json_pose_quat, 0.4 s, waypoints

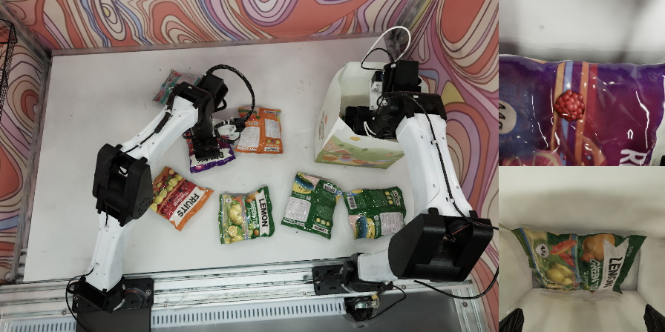R 356 -356 157, 30 -4 -95, -14 -99 -1, 93. L 395 61 19, -3 2 -100, -98 -18 2, 93. Camera 31 -43 890, 31 -2 -95, -7 -100 0
{"right": {"position": [0.356, -0.356, 0.157], "rotation": [0.008, 0.986, -0.072, 0.153], "gripper": 0.093}, "left": {"position": [0.395, 0.061, 0.019], "rotation": [0.001, -0.769, 0.639, 0.018], "gripper": 0.093}}

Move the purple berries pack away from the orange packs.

{"right": {"position": [0.370, -0.359, 0.249], "rotation": [0.017, 0.963, -0.067, 0.261], "gripper": 0.094}, "left": {"position": [0.396, 0.059, 0.019], "rotation": [0.002, -0.769, 0.639, 0.006], "gripper": 0.094}}
